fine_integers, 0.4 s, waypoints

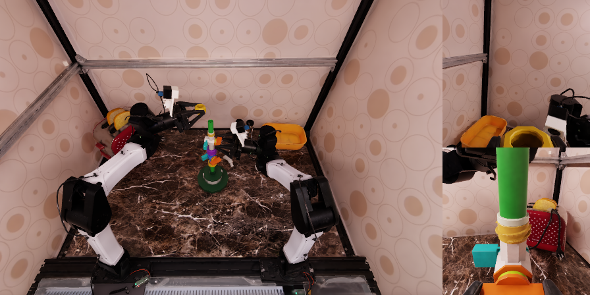R 390 -54 288, 19 98 2, 98 -19 0, 46. L 414 14 430, 25 -94 21, -97 -23 11, 35. Camera -131 -52 878, 64 -1 -77, -1 -100 1
39040,-5434,28820,-13272,-11023,-13619,4552,41363,1410,42976,12471,-8531,14185,3545

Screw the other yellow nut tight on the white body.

39047,-5416,28820,-13269,-11025,-13622,3424,39296,-891,43468,10758,-9519,14636,2444
